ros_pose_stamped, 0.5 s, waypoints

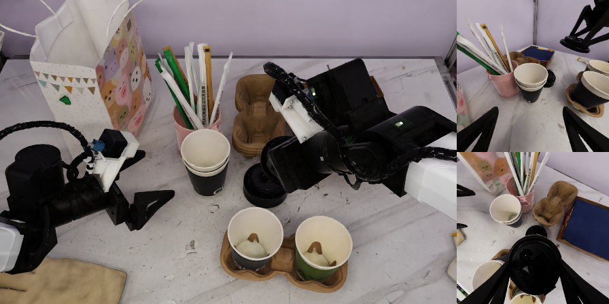R 295 -118 194, 53 35 -77, 58 -82 2, 70. L 299 108 133, 56 -78 -27, -81 -59 2, 93. Camera -104 -30 722, 61 2 -79, 2 -100 -1
right_pose: {position: {x: 0.2952, y: -0.1183, z: 0.1939}, orientation: {x: -0.897, y: -0.287, z: -0.323, w: 0.094}}
right_gripper: {position: 0.0702}
left_pose: {position: {x: 0.2986, y: 0.1081, z: 0.1325}, orientation: {x: 0.712, y: -0.358, z: 0.535, w: 0.282}}
left_gripper: {position: 0.0925}

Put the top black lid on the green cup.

right_pose: {position: {x: 0.2248, y: -0.1623, z: 0.2106}, orientation: {x: -0.913, y: -0.291, z: -0.275, w: 0.083}}
right_gripper: {position: 0.0634}
left_pose: {position: {x: 0.2991, y: 0.1073, z: 0.1322}, orientation: {x: 0.712, y: -0.358, z: 0.534, w: 0.283}}
left_gripper: {position: 0.0932}
